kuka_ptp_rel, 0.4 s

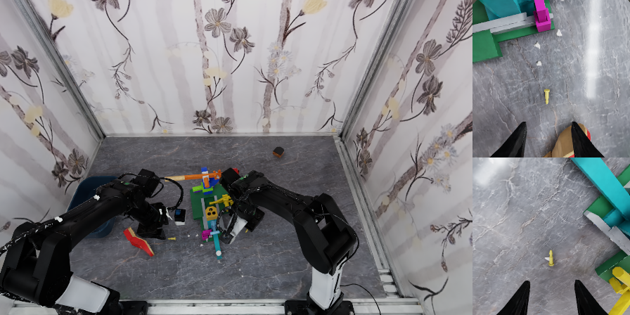R joints 40 104 76 -60 1 -103, 262 -95 78, 2 -1 -100, 62 78 1, 44. L joints -18 86 56 -55 17 70, 235 181 87, -3 -29 -96, -100 1 3, 44. Camera -128 -65 903, 64 0 -77, 0 -100 0

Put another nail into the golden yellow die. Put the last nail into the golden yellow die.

R: PTP_REL {A1 0.03, A2 0.04, A3 0.13, A4 -0.26, A5 -0.07, A6 0.03}
R: GRIP(43.3)
L: PTP_REL {A1 -0.61, A2 1.12, A3 -1.76, A4 3.01, A5 -0.22, A6 -0.55}
L: GRIP(44.8)
